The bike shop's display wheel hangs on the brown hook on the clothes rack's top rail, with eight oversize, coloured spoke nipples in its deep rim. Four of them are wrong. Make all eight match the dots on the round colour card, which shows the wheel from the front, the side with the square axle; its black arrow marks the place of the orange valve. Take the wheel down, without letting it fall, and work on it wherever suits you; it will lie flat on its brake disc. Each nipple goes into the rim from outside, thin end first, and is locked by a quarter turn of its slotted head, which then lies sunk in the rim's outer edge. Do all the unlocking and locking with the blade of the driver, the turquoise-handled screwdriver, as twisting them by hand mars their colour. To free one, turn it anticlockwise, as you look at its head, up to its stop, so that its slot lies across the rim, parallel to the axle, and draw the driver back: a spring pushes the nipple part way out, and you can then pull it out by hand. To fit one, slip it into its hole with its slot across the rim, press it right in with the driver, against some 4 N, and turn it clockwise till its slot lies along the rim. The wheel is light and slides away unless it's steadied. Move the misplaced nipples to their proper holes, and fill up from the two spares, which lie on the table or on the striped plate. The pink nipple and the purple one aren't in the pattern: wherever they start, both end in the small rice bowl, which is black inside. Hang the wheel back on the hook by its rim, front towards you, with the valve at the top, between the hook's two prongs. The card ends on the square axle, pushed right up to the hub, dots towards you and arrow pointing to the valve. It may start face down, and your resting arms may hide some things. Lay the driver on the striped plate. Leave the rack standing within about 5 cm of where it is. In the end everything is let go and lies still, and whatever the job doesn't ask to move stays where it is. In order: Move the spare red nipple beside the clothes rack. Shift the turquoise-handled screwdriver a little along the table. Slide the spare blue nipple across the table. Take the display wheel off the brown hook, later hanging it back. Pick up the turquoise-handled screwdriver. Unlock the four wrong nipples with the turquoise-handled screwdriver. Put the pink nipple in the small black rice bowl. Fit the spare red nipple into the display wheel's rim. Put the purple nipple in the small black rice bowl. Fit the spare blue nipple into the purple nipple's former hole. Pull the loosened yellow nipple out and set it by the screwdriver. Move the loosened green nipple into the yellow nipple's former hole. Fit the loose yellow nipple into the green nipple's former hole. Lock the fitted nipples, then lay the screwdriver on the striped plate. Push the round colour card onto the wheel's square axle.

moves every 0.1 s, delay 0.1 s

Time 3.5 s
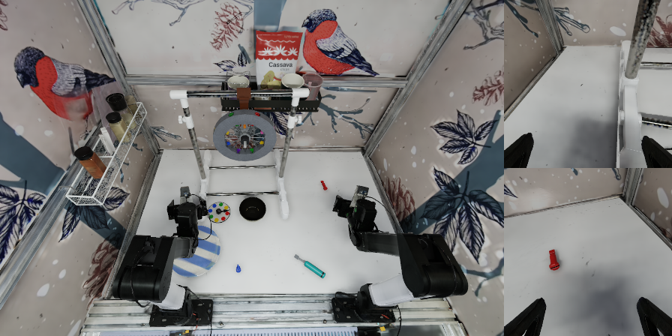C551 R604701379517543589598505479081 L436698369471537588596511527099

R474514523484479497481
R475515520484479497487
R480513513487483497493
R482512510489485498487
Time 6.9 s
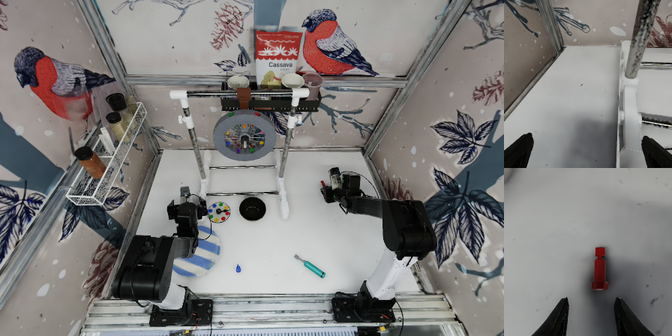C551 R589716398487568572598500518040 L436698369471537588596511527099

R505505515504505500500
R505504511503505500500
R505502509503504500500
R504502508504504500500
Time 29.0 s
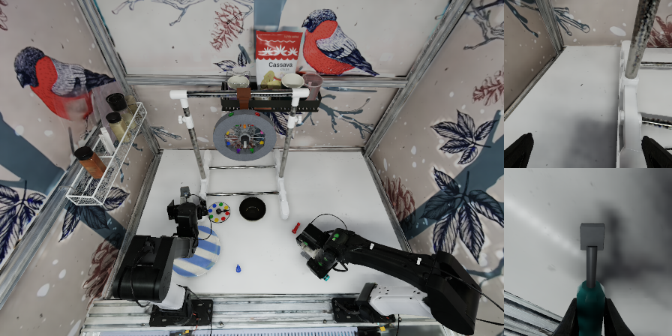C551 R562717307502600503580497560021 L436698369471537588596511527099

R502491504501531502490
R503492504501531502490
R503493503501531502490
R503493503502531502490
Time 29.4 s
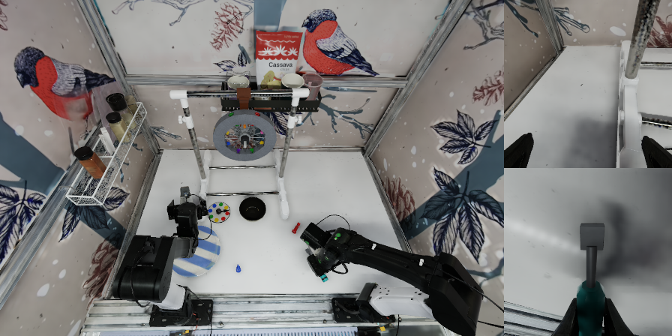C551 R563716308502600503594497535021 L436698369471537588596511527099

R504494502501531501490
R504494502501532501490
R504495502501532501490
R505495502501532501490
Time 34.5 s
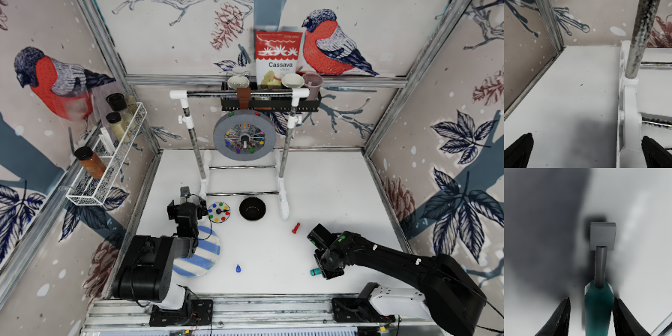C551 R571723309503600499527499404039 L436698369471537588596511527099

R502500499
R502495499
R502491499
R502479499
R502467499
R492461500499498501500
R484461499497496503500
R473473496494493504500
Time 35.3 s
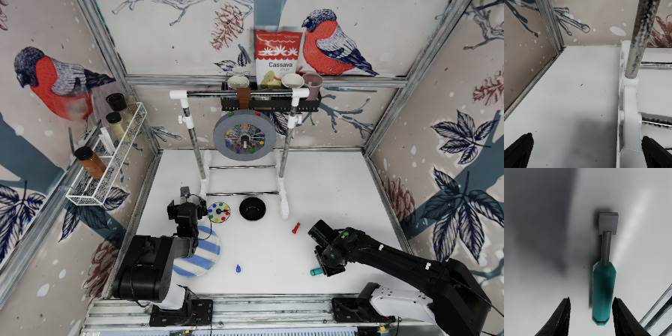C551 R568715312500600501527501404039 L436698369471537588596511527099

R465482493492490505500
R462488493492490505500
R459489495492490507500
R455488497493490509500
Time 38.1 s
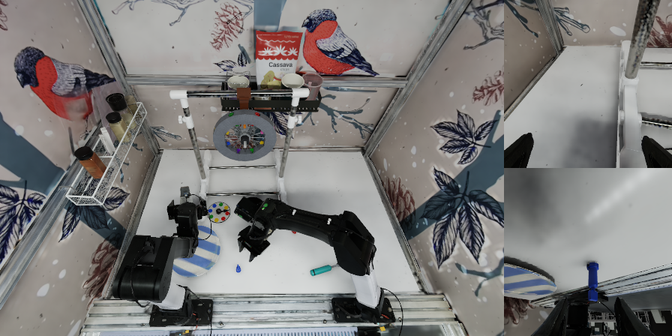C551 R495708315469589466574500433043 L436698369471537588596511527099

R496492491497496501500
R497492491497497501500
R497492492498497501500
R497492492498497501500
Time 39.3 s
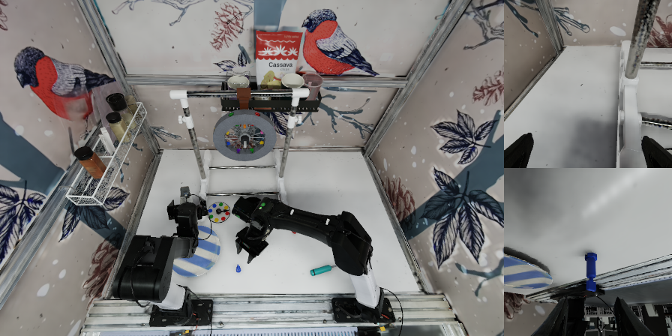C551 R494706313470588462577498436043 L436698369471537588596511527099

hold
R499502500
R498504498501499500500
R495511495501497500500
R493517492501495500500
R491523491501494501496
R491523492501494501500
R494517495501496501500
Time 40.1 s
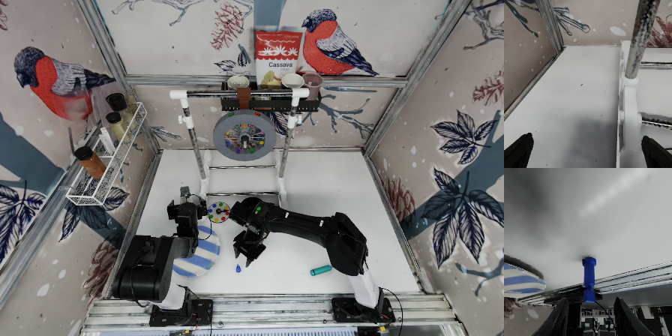C551 R492711310473588460580498440040 L436698369471537588596511527099

R496516495501497501500
R496514495
R497514495
R497514495500499500495
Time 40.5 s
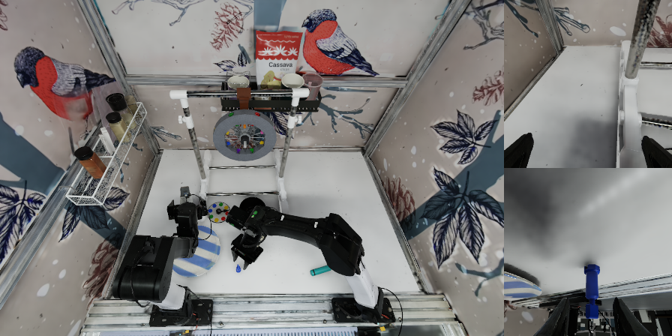C551 R491714308473588460582499442040 L436698369471537588596511527099

R498514495500500500495
R498513496
R499512496
R499511496
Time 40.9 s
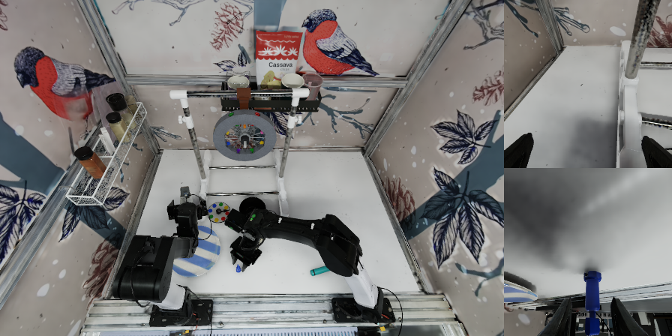C551 R490717307473588460582500443036 L436698369471537588596511527099

R499511496
R500510497
R501508497
R502507498
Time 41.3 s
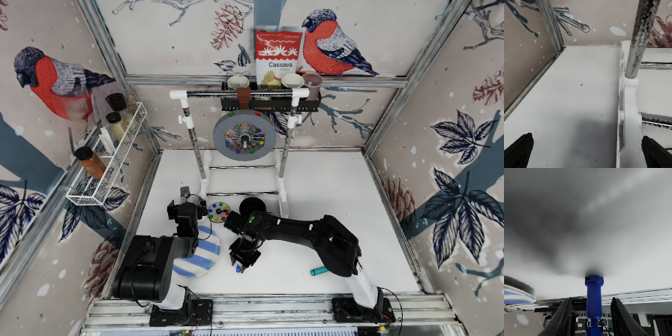C551 R489718307472588460583501444036 L436698369471537588596511527099

R502506498
R502506498
R502506498
R502505499
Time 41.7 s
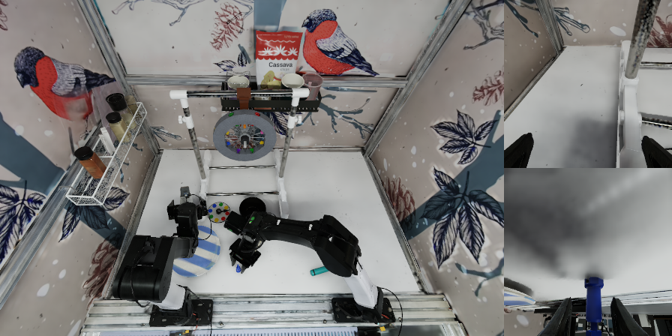C551 R489719306473588460582500443036 L436698369471537588596511527099

R501502500
hold
hold
hold
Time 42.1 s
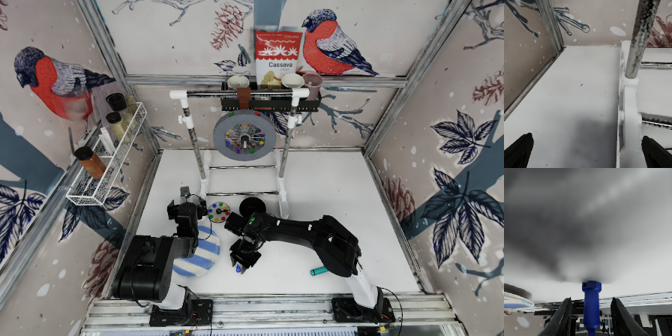C551 R489720306473588460582499442036 L436698369471537588596511527099

hold
R500500500500500500464
R500500500500500500464
R500500500500500500485
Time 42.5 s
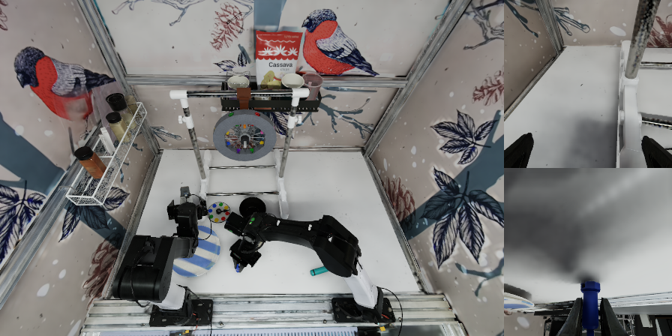C551 R489720306473588460582499442013 L436698369471537588596511527099

R500500500500500500487
R500500500500500500487
R500500500500499500487
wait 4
R500495500
R500489500
R501481501502498500490
R501473502504497502490
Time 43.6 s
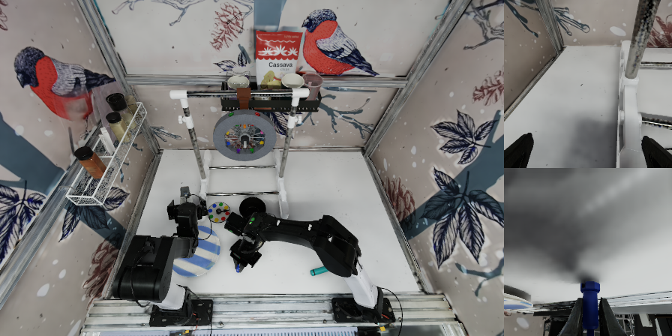C551 R490719306474588460582498443013 L436698369471537588596511527099

R502475504509492505490
R504478506515488507490
R504479508519484510490
R505482510522482512490
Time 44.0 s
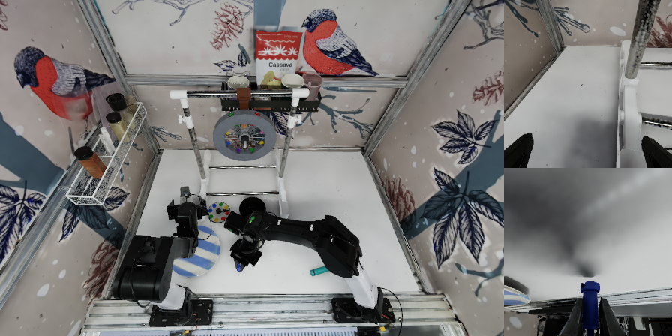C551 R491717306475590464586503450013 L436698369471537588596511527099

R503485512524481513490
R501486514525481514490
R499486516525481515490
R497484517525481516490
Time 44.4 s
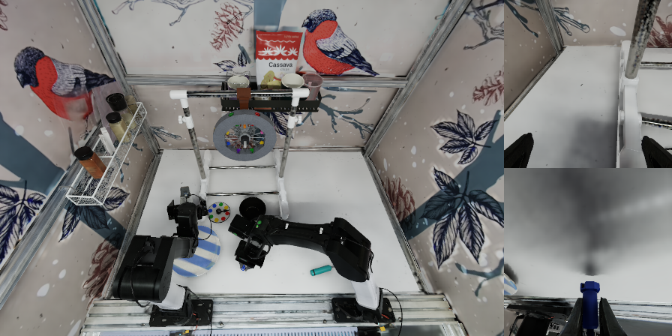C551 R495717307474593474593517468013 L436698369471537588596511527099

R496484518526481516490
R495483518527481516490
R494483517527480516490
R493482517527480517490
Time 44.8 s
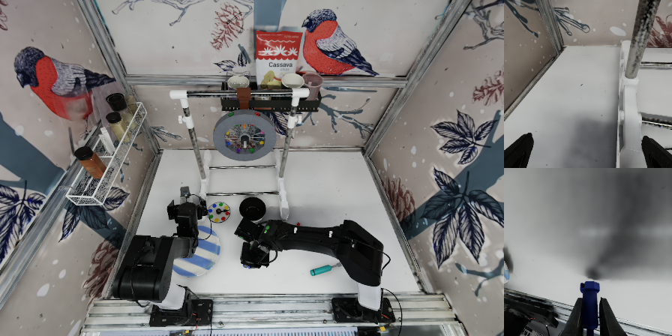C551 R497718309469594486595530490013 L436698369471537588596511527099

R493482518527480517490
R492481519527481517490
R491480520527481517490
R491479520527481518490
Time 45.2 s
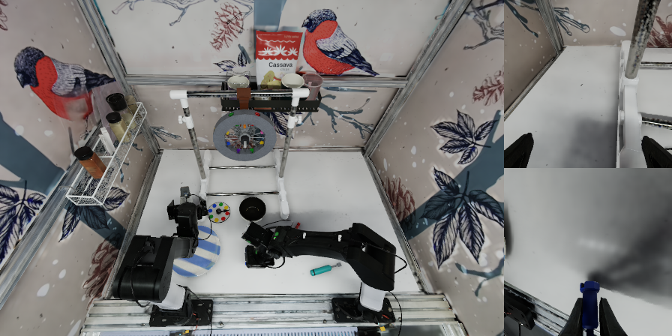C551 R499718311461592497591539514013 L436698369471537588596511527099

R491478520527481518490
R491477521528481518490
R490476522528481519490
R490476523528482519490
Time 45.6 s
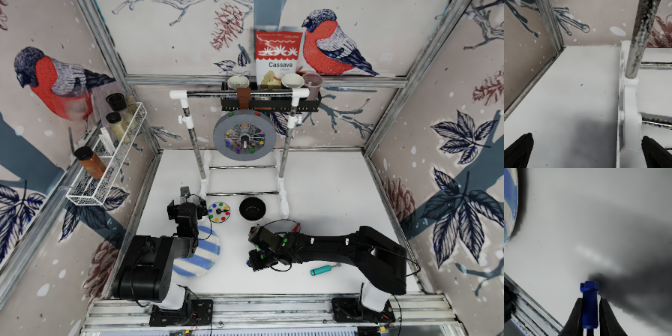C551 R501719312452588504581543539013 L436698369471537588596511527099

R491476523528482519490
R490475522528481519490
R491475520528481518490
R491475519528481518490
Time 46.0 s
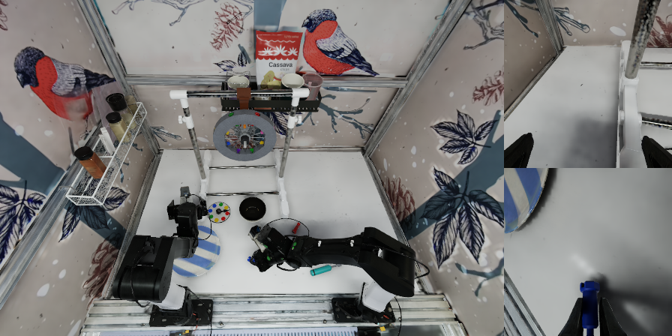C551 R502719315442580511568541561013 L436698369471537588596511527099

R491475518527481519490
R491474517527480519490
R492474517527480519490
R492473515527480519490
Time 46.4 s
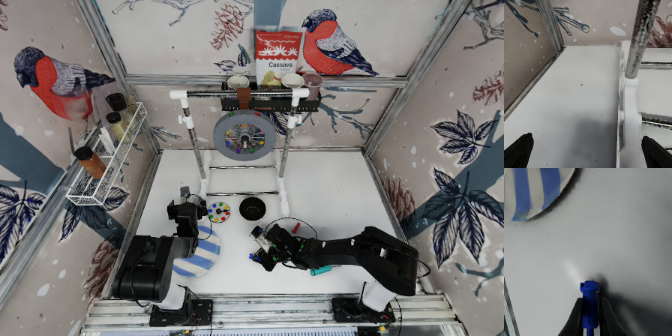C551 R504719318432572514552533579013 L436698369471537588596511527099

R491473514527479519490
R491474513527479519490
R492476512527479519490
R493478510527478518490
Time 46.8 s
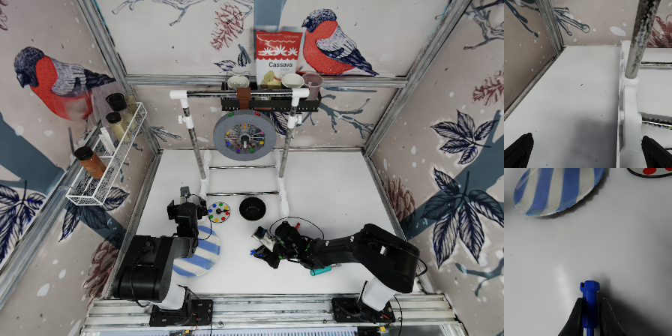C551 R505718321422561514533521592013 L436698369471537588596511527099

R493480508526480517490
R493480508524481517490
R493485506519485514490
R493489505515489512490
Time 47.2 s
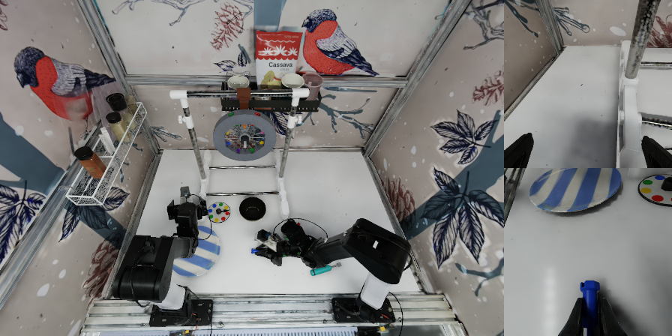C551 R505719322415552510516508598013 L436698369471537588596511527099

R492487503512493510490
R493489502509495509490
R494489503507497509490
R495492504506498508490
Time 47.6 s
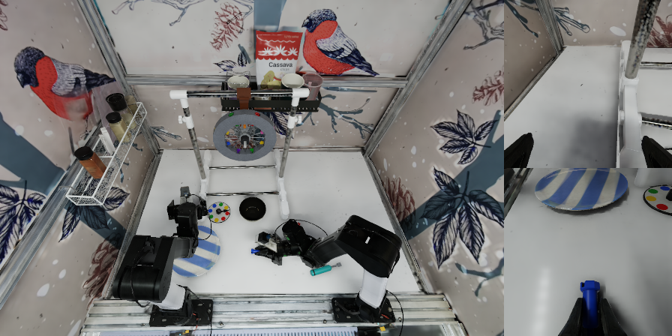C551 R505720322413549508511503599013 L436698369471537588596511527099

R495493503505498507490
R496495503504499506490
R498497503504499505490
R499497502503499504490
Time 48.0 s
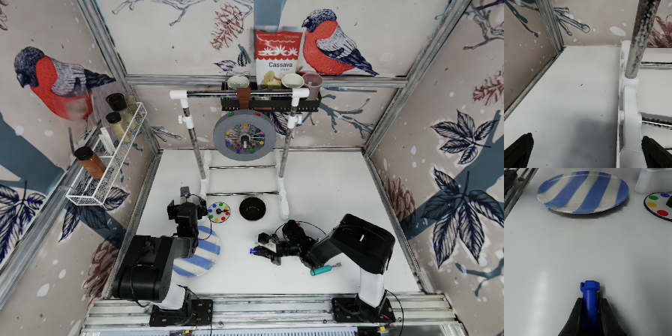C551 R503721323411545508510501600013 L436698369471537588596511527099

R500497502502500503490
R501497501
R501497501
R501498501
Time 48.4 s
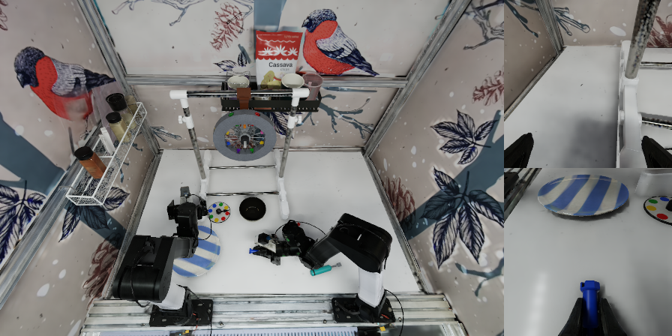C551 R503720323410544508509501600013 L436698369471537588596511527099

R501498501
R501497501
R501498501
R500498501
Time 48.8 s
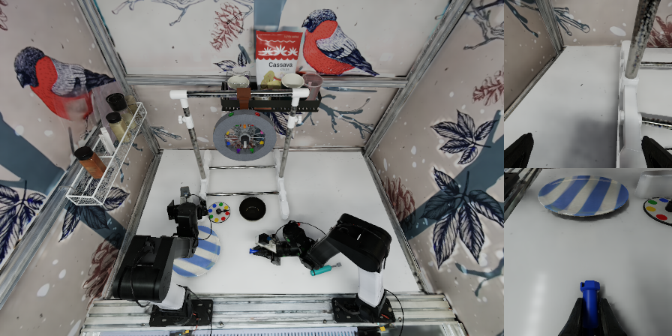C551 R503720323410543509509500600013 L436698369471537588596511527099

R500498501
R500498501
R500498501
R499498501
R499498501501500500527
R499498501501500500527
R499498501501500500522
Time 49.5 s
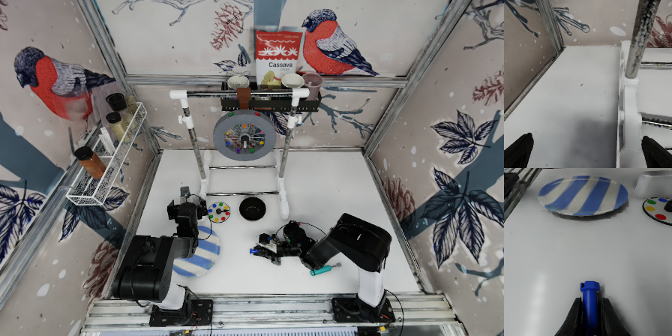C551 R504720323410543509510500600038 L436698369471537588596511527099

R499498501
R499498501
R499498501
R499493501
R499487501
R499474502500501501500
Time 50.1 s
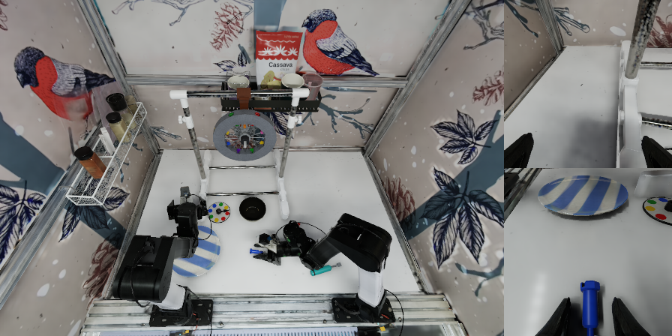C551 R504720322410544508510500600038 L436698369471537588596511527099

R499461504500502502500
R497457512499508506500
R496459518497513508500
R494465524495519511500
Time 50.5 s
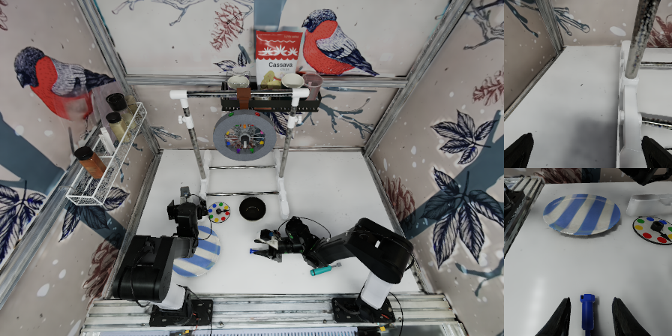C551 R503708324409539513513499599038 L436698369471537588596511527099

R493464529494523513500
R492457533495525516506
R491451534497526519506
R490446535498526521505
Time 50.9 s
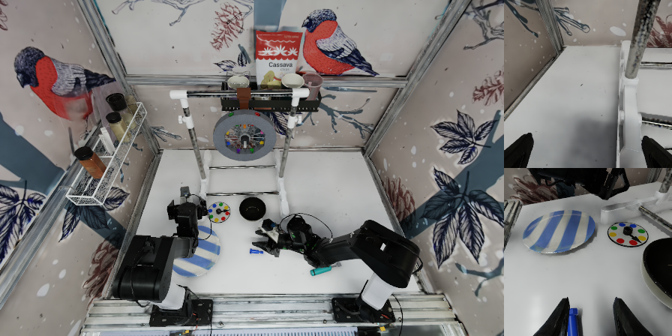C551 R503702332411533530534508594043 L436698369471537588596511527099

R490444536498527522500
R491442537498528522500
R492441537498528522500
R494441537498528522500
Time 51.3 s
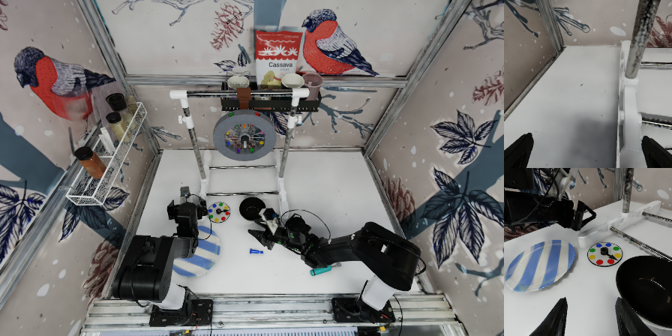C551 R499691341416522550553517583045 L436698369471537588596511527099

R496442536498528522500
R498444535498528522506
R498446534498528522506
R499448534497528521505
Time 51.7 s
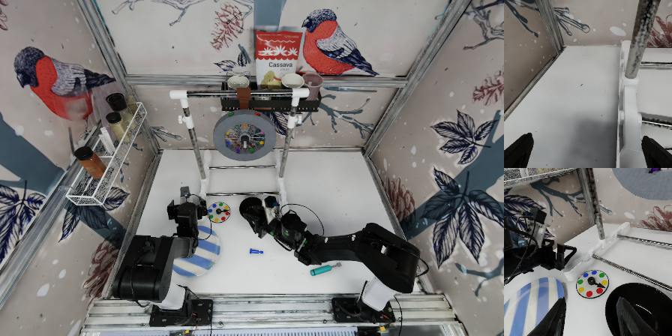C551 R497677351428510569568529567050 L436698369471537588596511527099

R500453534496528520500
R501461533495528519500
R502469532493528517500
R502474531493528516500
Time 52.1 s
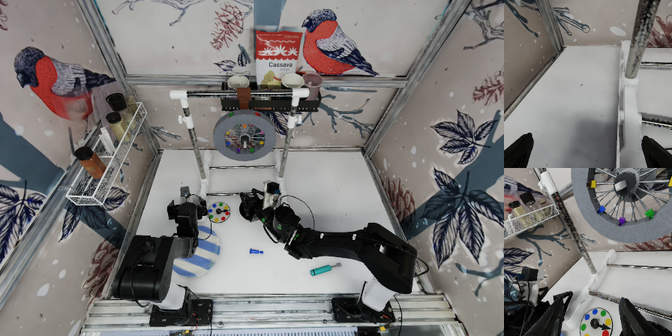C551 R496661361446499584575544549051 L436698369471537588596511527099

R502473530493527516500
R502473529493527516505
R502473528493527516505
R502475527493527515505
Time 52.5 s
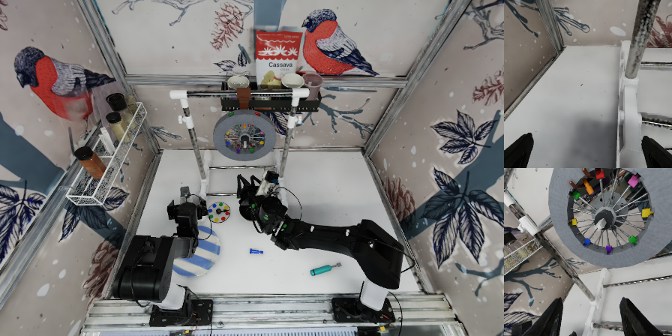C551 R495650371469496595576558528056 L436698369471537588596511527099

R502477526492527515500
R503485521493523512500
R503491516493519509500
R504502508494513504500
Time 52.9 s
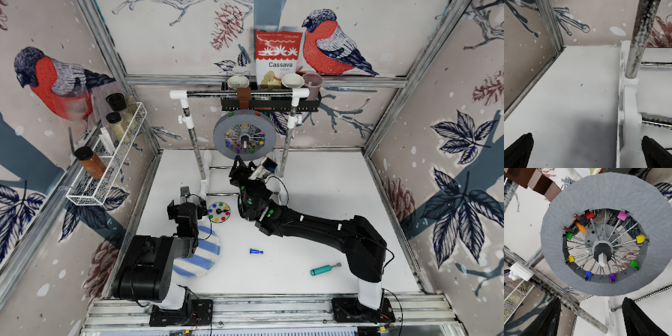C551 R495639379491497600570571508058 L436698369471537588596511527099

R502508504496508501500
R501510500497505500500
R499508500498503500500
R497507500
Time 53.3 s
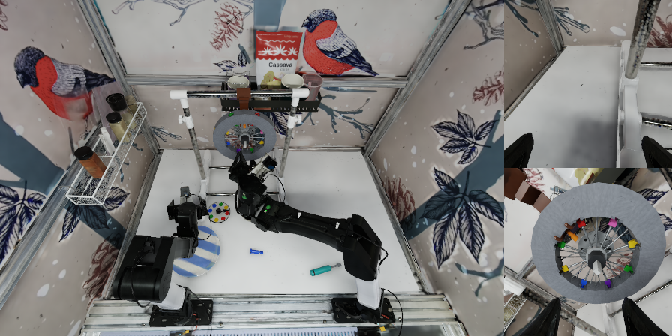C551 R496640380497499600570572502058 L436698369471537588596511527099

R497505499
R497503499
R498501499
R499498500
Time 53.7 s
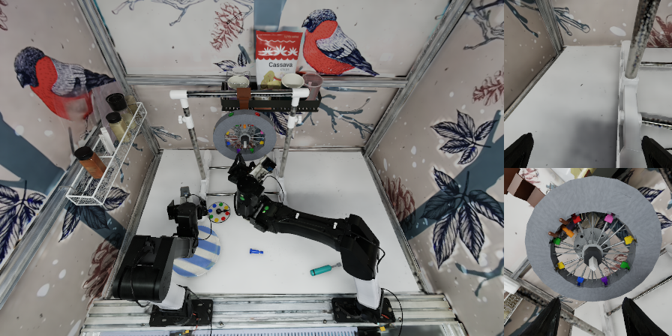C551 R495642380498501600570571501058 L436698369471537588596511527099

R500498500
hold
hold
hold
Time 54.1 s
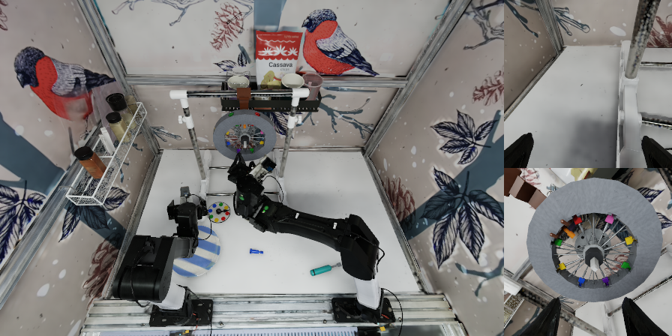C551 R495641380499500600569572501058 L436698369471537588596511527099

R500501504
R500501508
R500503519501500499500
R500503528
R502504536
R502503539501499498500
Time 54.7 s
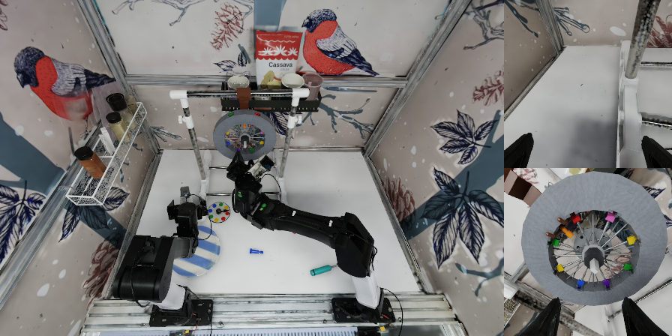C551 R495643386501500600569572500058 L436698369471537588596511527099

R500501534501497497500
R497500528501496497500
R496500524500496496496
R496499522500497497500
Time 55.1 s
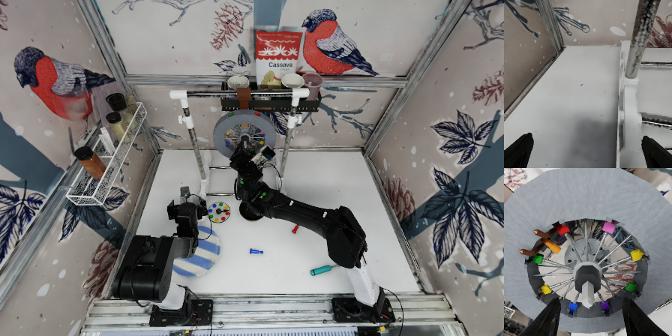C551 R497643396502499600569573500057 L436698369471537588596511527099

R496500516500497497500
R496501513499497497500
R497502512499497496500
R498501513500498497500
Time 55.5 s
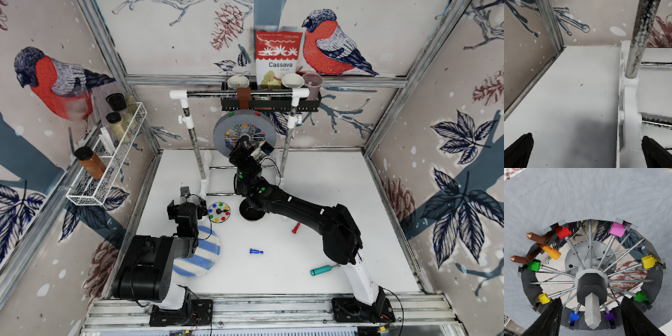C551 R495643400500499600569572501055 L436698369471537588596511527099

R500501513500498497500
R500502511500498497500
R500501511500498497495
R499500511500498497495
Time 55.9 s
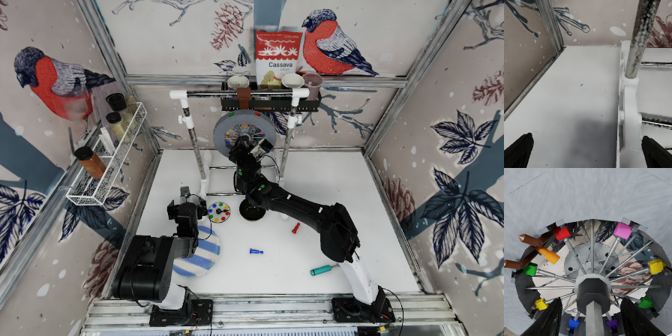C551 R495643402500499600569572501053 L436698369471537588596511527099

R498500509500498498500
R499501507499498497500
R500502505499498497500
R500501504
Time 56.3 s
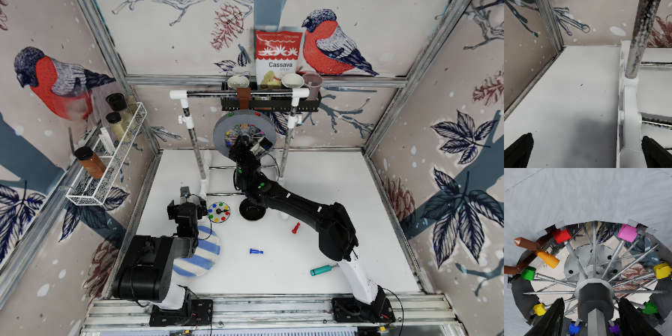C551 R494643404500499600570572501051 L436698369471537588596511527099

R500501504
R500500504
R501500503
R500500502
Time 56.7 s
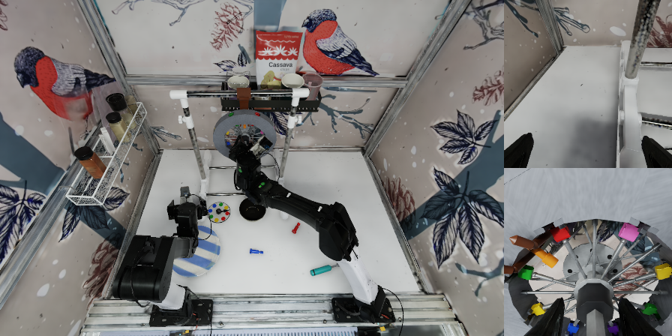C551 R495643405499500600570571501051 L436698369471537588596511527099

hold
hold
hold
hold
